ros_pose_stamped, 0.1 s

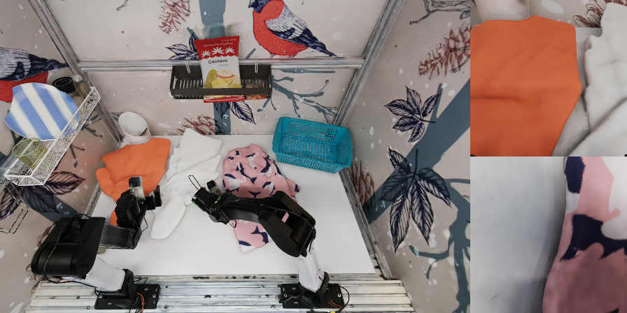R 321 -16 28, 58 -11 -81, 31 -89 34, 37. L 367 313 86, 95 7 -30, 7 -100 -2, 90. Camera -120 -56 879, 64 0 -77, 0 -100 -1
right_pose: {position: {x: 0.3210, y: -0.0155, z: 0.0279}, orientation: {x: 0.928, y: 0.203, z: 0.286, w: 0.123}}
right_gripper: {position: 0.0372}
left_pose: {position: {x: 0.3670, y: 0.3128, z: 0.0862}, orientation: {x: -0.804, y: -0.022, z: -0.593, w: 0.027}}
left_gripper: {position: 0.0896}

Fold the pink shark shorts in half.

right_pose: {position: {x: 0.3208, y: -0.0156, z: 0.0320}, orientation: {x: 0.929, y: 0.202, z: 0.286, w: 0.123}}
right_gripper: {position: 0.0000}
